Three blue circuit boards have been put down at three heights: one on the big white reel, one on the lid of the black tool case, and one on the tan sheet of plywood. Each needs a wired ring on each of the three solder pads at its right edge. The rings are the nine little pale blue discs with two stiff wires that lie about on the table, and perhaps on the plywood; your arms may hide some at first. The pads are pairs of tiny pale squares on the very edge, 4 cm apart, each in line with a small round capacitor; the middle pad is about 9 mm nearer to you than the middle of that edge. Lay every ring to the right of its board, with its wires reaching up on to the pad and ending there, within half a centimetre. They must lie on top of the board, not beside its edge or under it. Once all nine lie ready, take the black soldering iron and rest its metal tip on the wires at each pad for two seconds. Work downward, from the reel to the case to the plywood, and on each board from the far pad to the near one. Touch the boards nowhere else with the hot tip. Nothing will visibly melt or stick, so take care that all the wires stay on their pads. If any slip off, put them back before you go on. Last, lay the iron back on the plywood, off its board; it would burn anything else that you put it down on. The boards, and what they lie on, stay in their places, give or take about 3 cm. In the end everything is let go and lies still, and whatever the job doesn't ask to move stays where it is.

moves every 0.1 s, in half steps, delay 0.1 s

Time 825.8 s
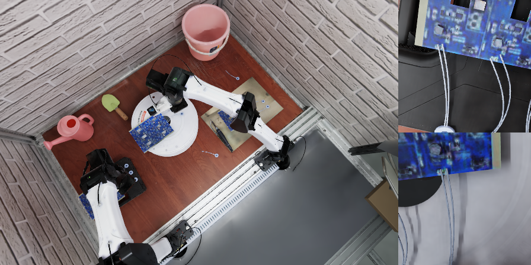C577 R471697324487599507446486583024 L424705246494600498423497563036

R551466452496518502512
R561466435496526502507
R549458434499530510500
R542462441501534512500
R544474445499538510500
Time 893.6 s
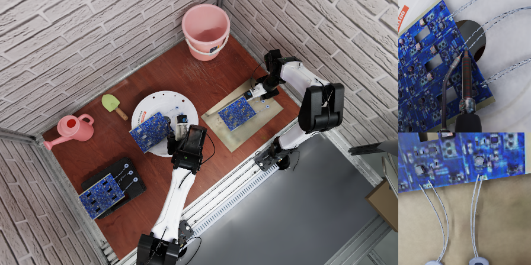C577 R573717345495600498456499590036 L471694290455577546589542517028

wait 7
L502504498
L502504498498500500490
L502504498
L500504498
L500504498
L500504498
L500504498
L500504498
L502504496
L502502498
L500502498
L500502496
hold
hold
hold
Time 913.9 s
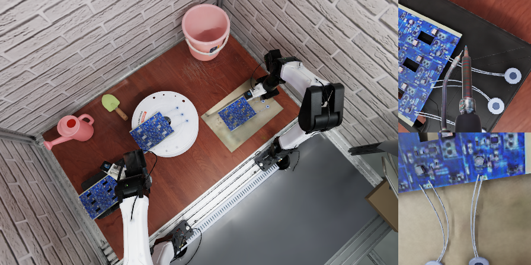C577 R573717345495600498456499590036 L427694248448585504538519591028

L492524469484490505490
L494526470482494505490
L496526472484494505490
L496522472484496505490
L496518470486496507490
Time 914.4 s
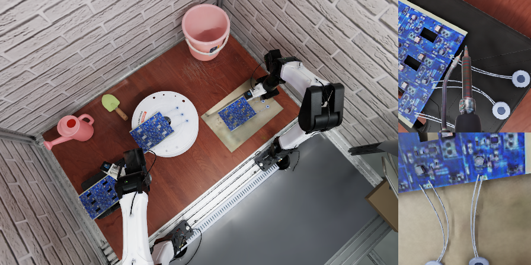C577 R573717345495600498456499590036 L426697247448585500535521591028

L496516470486496507490
L496512470486496507490
L496510472488496507490
L496510472488496507490
L496510472488496507490
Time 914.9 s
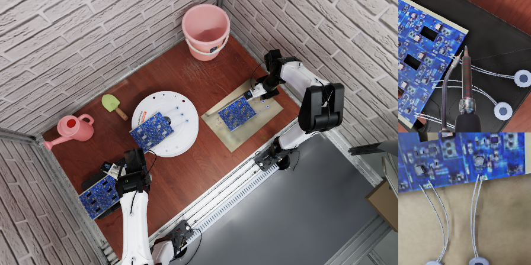C577 R573717345495600498456499590036 L426698247447585499534522591028

L496508476490496505490
L499504484492498503490
L499502490494500500490
L501502492
L502502494
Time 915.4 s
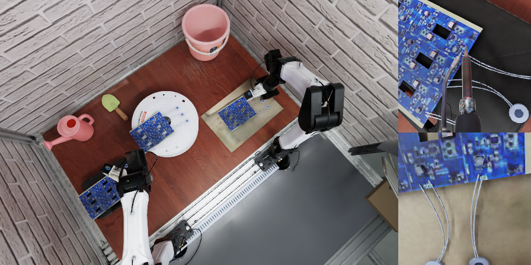C577 R573717345495600498456499590036 L425698244445583495532527591028

L502502496
hold
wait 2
L500504500498500500490
L498508500496500498490
L498512500
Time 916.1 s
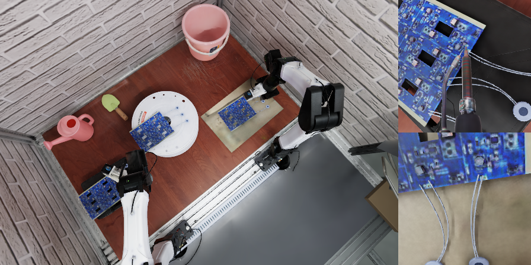C577 R573717345495600498456499590036 L425699244445584494532528591028

L498512500
L498506500
hold
hold
hold
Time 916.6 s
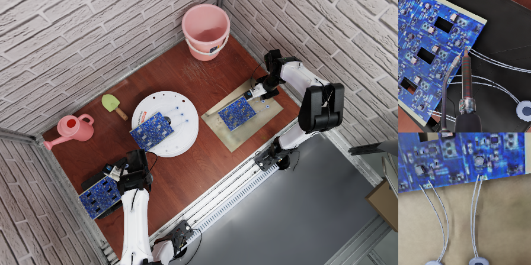C577 R573717345495600498456499590036 L425700243446584492532529590028

hold
hold
L500502504
L500502504
hold
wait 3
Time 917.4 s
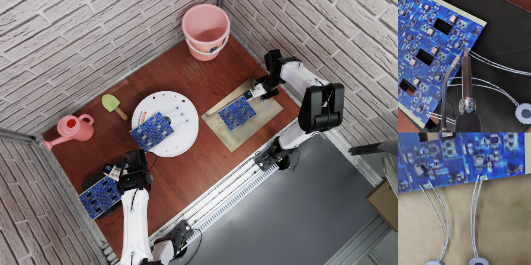C577 R573717345495600498456499590036 L425701244446584492532529590028

hold
L502504500496500498490
L502506500
L502508500
L502504500496500498490
L502502500
L502504500
hold
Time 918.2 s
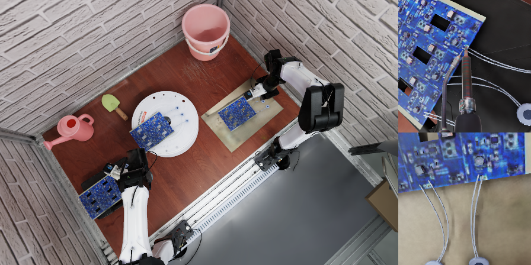C577 R573717345495600498456499590036 L425702243446584490532531589028

L502500500
L502502500
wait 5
L502502500496500500490
L500504500
hold
hold
hold
hold
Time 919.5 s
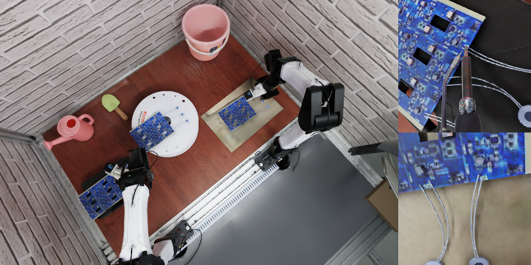C577 R573717345495600498456499590036 L425703243445583489532533589028

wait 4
L502502500
L502504500
L502504500
L502504500
L502504500
L502504498
L502504500
hold
hold
hold
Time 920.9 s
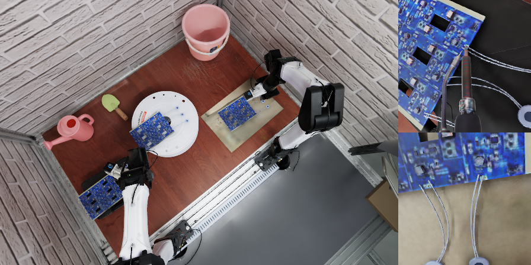C577 R573717345495600498456499590036 L425703244446583489532533589028

hold
hold
hold
hold
hold
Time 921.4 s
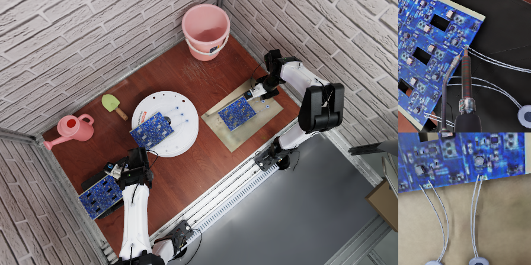C577 R573717345495600498456499590036 L425703244446583489532533589028

hold
hold
hold
hold
hold
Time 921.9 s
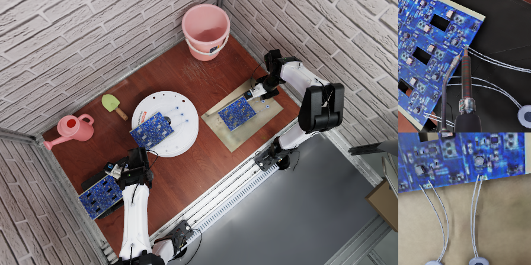C577 R573717345495600498456499590036 L425703244446583488532533589028

hold
hold
hold
hold
hold
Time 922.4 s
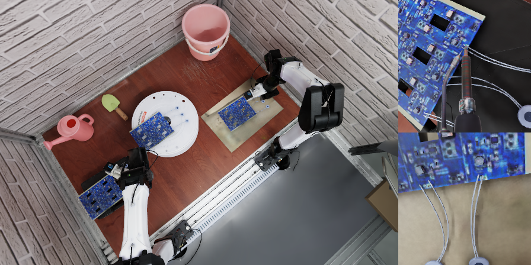C577 R573717345495600498456499590036 L425703244446583488532533589028

hold
hold
L500480500508500501490
L500460500516500503490
L500460500516500503490
L500462500514500503490
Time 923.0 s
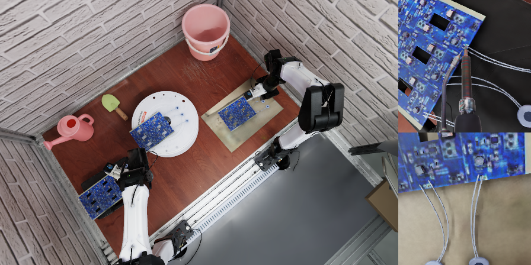C577 R573717345495600498456499590036 L425703243447584490532531590028

L496466502509502507490
L492466503507502510490
L492466503507502510490
L492466503507502510490
L492468503505500510490
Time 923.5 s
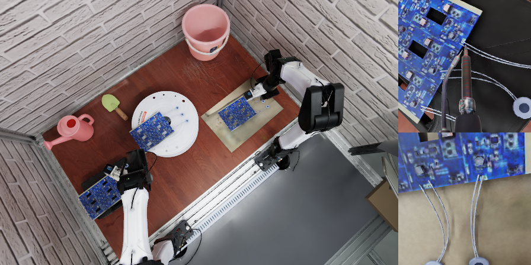C577 R573717345495600498456499590036 L426702243449586493533527590028

L492474503503500510490
L492480503501500508490
L490484505503500508490
L492486507502500506490
L494488506
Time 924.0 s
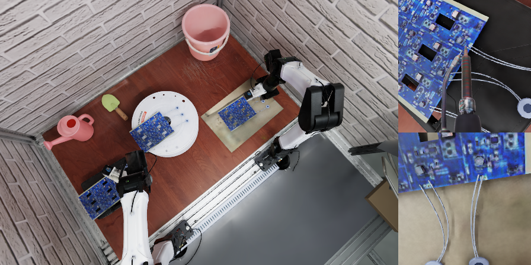C577 R573717345495600498456499590036 L426700243447584493532528591028

L496492506
hold
hold
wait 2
L513502483502504500490
L524504470504506500490
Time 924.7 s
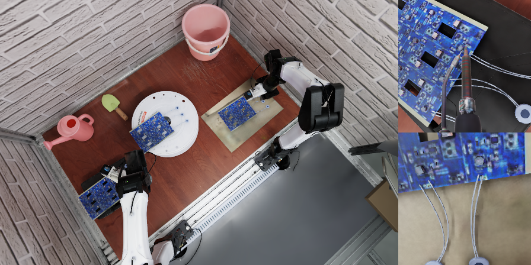C577 R573717345495600498456499590036 L425698243445583494531527591028

L524506468504506500490
L524512470502506500490
L520518474500506500490
L520520472
L516516477500506500490
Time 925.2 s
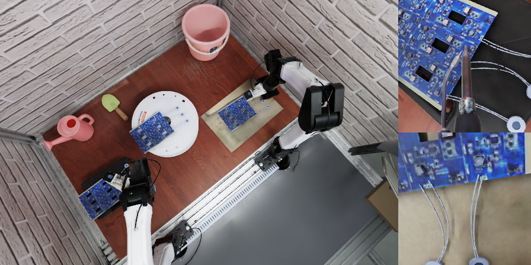C577 R573717345495600498456499590036 L428697238444583499534524591028

L513514483
L509522487496502498490
L506528494492502499490
L504530496492502497490
L504532496490502497490
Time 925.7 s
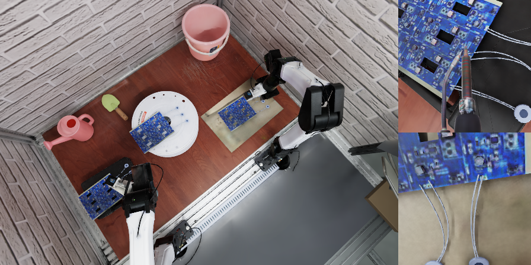C577 R573717345495600498456499590036 L430697235444583500535523591028

L504534496490502497490
L504532496490502497490
L504528496492502497490
L504526496492502499490
L504524496494502498490
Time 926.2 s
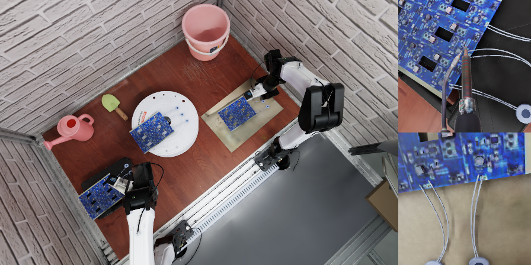C577 R573717345495600498456499590036 L430698235444583498535525590027

L504524496494502498490
L504524496494502498490
L504520496494500498490
L502510500
L502504500
hold
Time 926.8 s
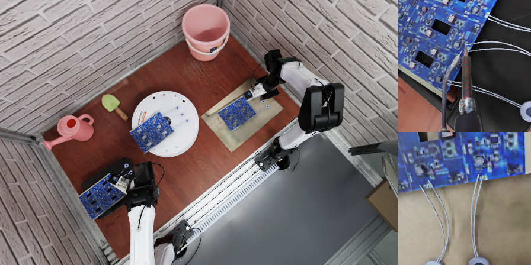C577 R573717345495600498456499590036 L430701235445583496536528589027

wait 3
L500502500
L500504498498500498490
L500506498
L500508500496500498490
L500508500
L500508500
L500506500
L500504500
L500504500498500498490
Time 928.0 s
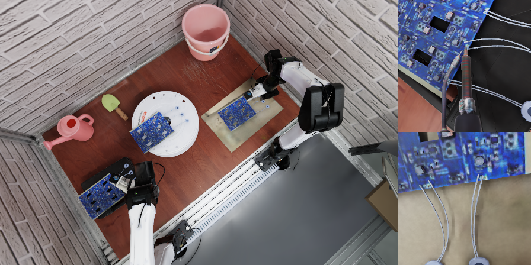C577 R573717345495600498456499590036 L430703235445584495536529588027

L500504500
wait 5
L502504502
L502504502
hold
hold
hold
L502504500498500498490
L502504500
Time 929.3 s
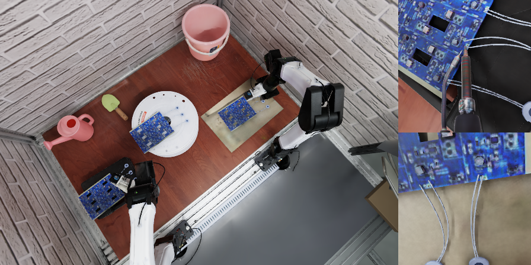C577 R573717345495600498456499590036 L430703235445583494536530588027

L502504500
L504504500
L504504500
L504504500
L504504500
L504502500
L504502500
L504502500
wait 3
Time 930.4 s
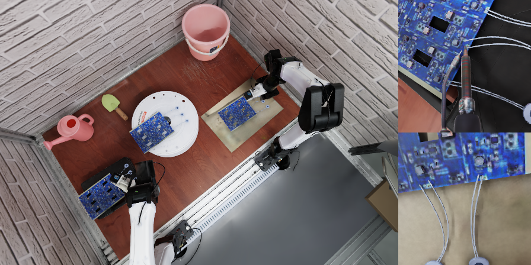C577 R573717345495600498456499590036 L430703235445583493536531588027

hold
hold
hold
hold
hold
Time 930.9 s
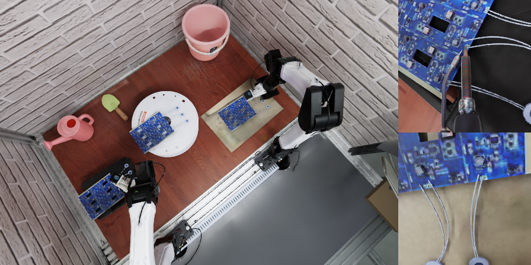C577 R573717345495600498456499590036 L430703235445583493536531588027

hold
hold
hold
hold
hold
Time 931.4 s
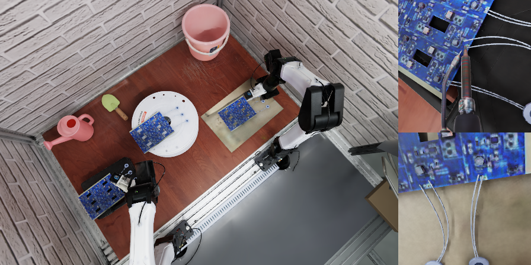C577 R573717345495600498456499590036 L430703235445583493536531588027

hold
hold
hold
hold
hold
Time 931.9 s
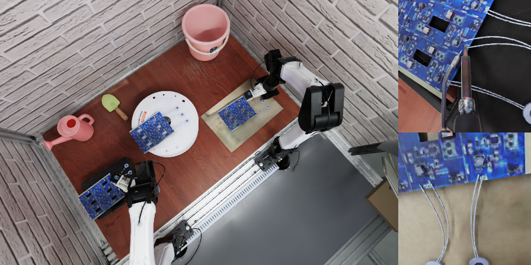C577 R573717345495600498456499590036 L430703235445583493536531588027

hold
hold
L500482500508500501490
L498462502518500505490
L498462502518500505490
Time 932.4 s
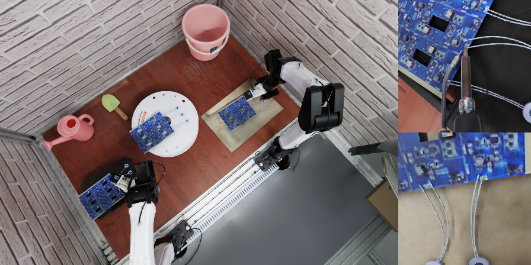C577 R573717345495600498456499590036 L431703235446584494537530588027

L494466502515500507490
L484472503509498513490
L478476504505498518490
L476474506507498520490
L474472506507498520490
